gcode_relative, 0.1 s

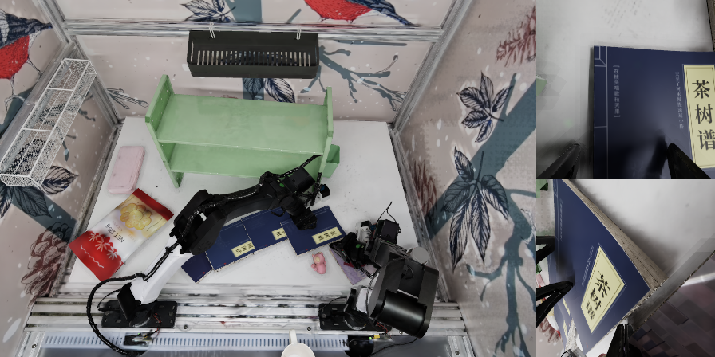R 210 -267 15, 43 57 -70, -43 -55 -72, 0. L 308 -189 22, 2 -51 -86, -91 -37 20, 74. Camera -163 -42 978, 55 -1 -84, 1 -100 2

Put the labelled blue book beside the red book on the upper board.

T1 G91 G1 X0.0 Y0.5 Z0.6 A0.1 B-0.1 C0.1 S0.0
T2 G91 G1 X0.0 Y-0.5 Z0.4 A0.0 B0.0 C0.0 S74.7
